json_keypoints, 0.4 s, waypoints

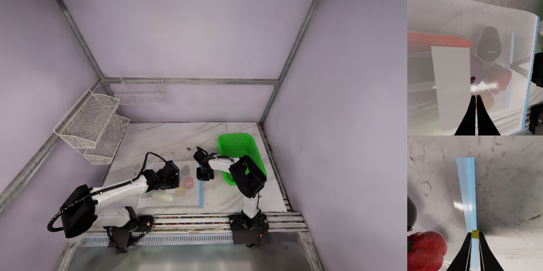R 240 -63 17, -3 18 -98, 0 -98 -18, 11. L 193 90 81, 30 -27 -91, 0 -96 29, 0. Camera -122 -47 911, 63 -3 -78, -2 -100 2
{"right": {"points": [242.9, -85.0, 134.6, 239.5, -47.4, 19.6, 239.5, -78.4, 13.8]}, "left": {"points": [157.7, 123.2, 191.1, 193.4, 80.8, 84.2, 193.4, 100.0, 78.5]}}

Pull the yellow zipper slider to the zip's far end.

{"right": {"points": [296.2, -84.1, 135.0, 293.8, -46.6, 20.3, 294.0, -71.5, 15.0]}, "left": {"points": [155.8, 124.4, 188.6, 188.7, 84.7, 79.8, 188.6, 104.0, 74.5]}}
